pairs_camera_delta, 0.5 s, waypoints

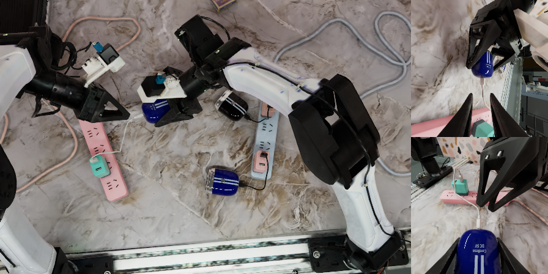R -110 -56 787, -78 50 39, -44 -87 24, 57. L -176 -51 755, 78 31 54, 44 34 -83, 29. Camera 813, 1 -24 -97

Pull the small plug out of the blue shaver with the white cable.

R: position x=+0 y=+0 z=+0 rotation rx=+0.1 ry=+0.1 rz=+0.0 grip=-40 | L: position x=+29 y=+15 z=+20 rotation rx=-0.6 ry=-0.3 rz=+0.6 grip=-1
